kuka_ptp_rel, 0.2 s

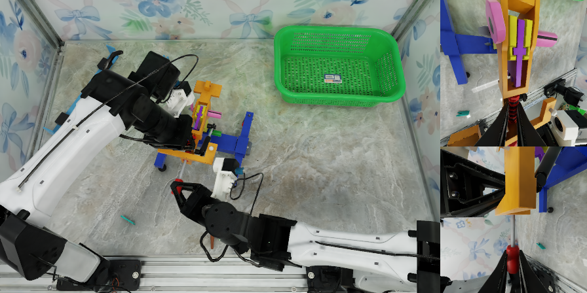R joints 76 83 44 20 24 88, 172 96 206, 59 74 -32, -7 -35 -93, 17. L joints -30 95 92 -73 22 -18, 271 79 214, 0 -43 -90, -24 -88 42, 14. Camera -2 0 844, 39 1 -92, 0 -100 -1

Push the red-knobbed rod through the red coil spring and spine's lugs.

R: PTP_REL {A1 0.55, A2 0.75, A3 1.40, A4 -1.36, A5 1.43, A6 0.56}
R: GRIP(0.0)
L: PTP_REL {A1 0.07, A2 0.33, A3 0.26, A4 -0.24, A5 0.78, A6 0.14}
L: GRIP(0.0)
